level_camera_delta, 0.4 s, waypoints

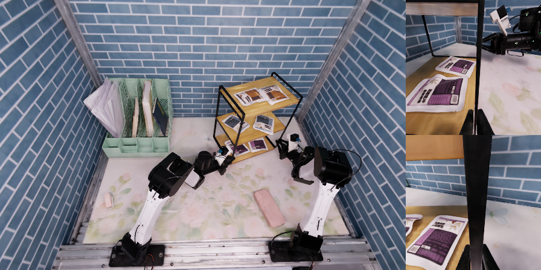R 422 826 655, -42 10 90, 91 2 42, 12. L 164 828 545, 88 12 45, 45 0 -89, 3. Camera 898, 2 77 64, 100 -2 0

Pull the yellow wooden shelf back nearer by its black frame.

R501499502501500499495 L501500498500501500499
